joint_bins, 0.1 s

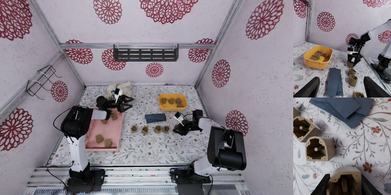R joints -13 93 45 -35 -38 -51, 284 -264 36, 24 57 -79, 70 -67 -27, 44. L joints -10 125 64 82 77 -37, 407 63 194, 2 -100 8, -96 1 28, 71. Camera -52 -41 799, 64 -1 -77, -1 -100 0

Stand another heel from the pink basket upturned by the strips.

128 131 126 133 128 128 117 128 128 128 128 128 128 210
